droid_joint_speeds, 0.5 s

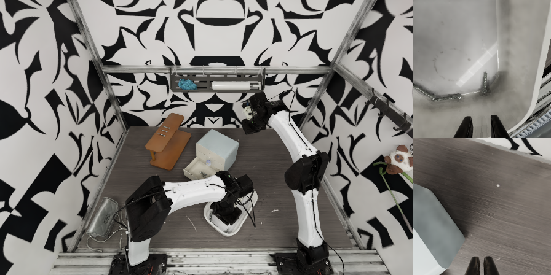R joints 18 130 141 -72 -1 0, 515 -145 213, 45 14 -88, 30 -95 0, 3. L joints -64 107 82 -62 9 -19, 135 -20 82, -12 -10 -99, -69 -71 15, 15. Camera -120 75 820, 69 -2 -72, -1 -100 2

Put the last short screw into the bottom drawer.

[0.00, 0.00, 0.00, 0.00, 0.00, 0.00, 0.97, 0.03, 0.09, -0.26, 0.36, 0.07, 0.02, 0.82]
